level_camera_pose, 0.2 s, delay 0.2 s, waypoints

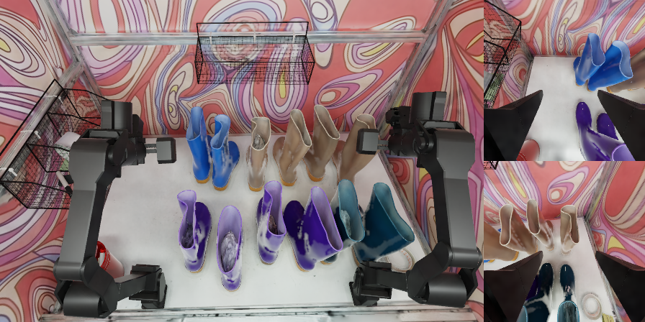R 376 523 499, 8 71 70, 99 -1 -10, 85. L -258 527 479, -2 72 69, 100 -1 4, 86. Camera 874, -1 77 64, 100 1 0
R594631375508571570599499490085 L435632370498572569600499504086

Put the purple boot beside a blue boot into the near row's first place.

R594631375508571570599499490086 L432631373497572570600500504086
